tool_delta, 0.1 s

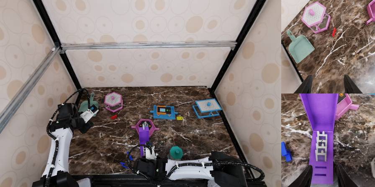R 40 838 277, -11 73 67, 99 1 16, 42. L -297 709 434, 22 77 60, 72 29 -63, 52. Camera 907, -1 74 67, 100 1 0

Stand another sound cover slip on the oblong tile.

R500497510496508504499 L501499501500500500501
